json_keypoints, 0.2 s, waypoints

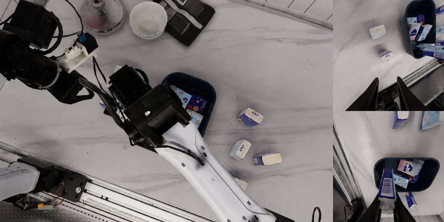R 219 49 161, 4 2 -100, 100 -3 4, 18. L 247 250 174, 9 -34 -93, -33 -90 30, 39. Camera 145 0 751, 20 7 -98, 34 -94 0
{"right": {"points": [214.2, 45.9, 280.5, 199.9, 49.2, 159.9, 237.7, 48.0, 161.3]}, "left": {"points": [235.6, 290.8, 286.5, 236.9, 223.4, 183.1, 256.5, 275.8, 165.7]}}

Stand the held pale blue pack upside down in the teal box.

{"right": {"points": [210.0, 45.1, 274.9, 194.0, 44.5, 154.8, 227.5, 43.2, 155.0]}, "left": {"points": [235.4, 290.7, 285.4, 236.4, 222.5, 182.2, 256.2, 275.8, 164.4]}}
